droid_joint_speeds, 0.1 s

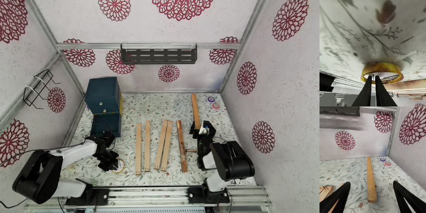R joints 5 92 8 79 16 1, 350 -316 143, 98 -18 -7, -18 -98 1, 94. L joints -20 81 34 -47 19 -78, 142 191 22, -18 -29 -94, 85 -52 -1, 7. Camera -111 -55 872, 64 -1 -77, -1 -100 0

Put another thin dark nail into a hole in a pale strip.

[0.00, 0.00, 0.00, 0.00, 0.00, 0.00, 0.00, -0.06, 0.06, -0.01, 0.07, -0.04, -0.06, 1.00]
